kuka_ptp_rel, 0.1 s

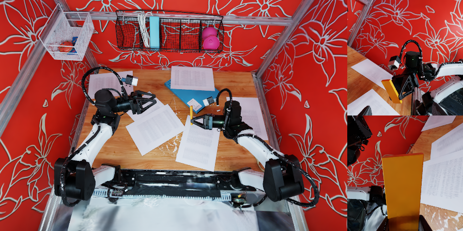R joints 17 73 37 6 -64 26, 250 -75 206, 13 97 -22, 55 -26 -79, 29. L joints -6 69 43 33 71 -42, 280 113 335, 22 -97 5, -81 -15 57, 65. Camera -121 23 939, 47 0 -88, 3 -100 2

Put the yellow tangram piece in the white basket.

R: PTP_REL {A1 1.88, A2 1.96, A3 1.46, A4 3.52, A5 0.04, A6 1.43}
R: GRIP(14.9)
L: PTP_REL {A1 -0.13, A2 -0.15, A3 0.01, A4 0.03, A5 -0.02, A6 0.11}
L: GRIP(64.1)
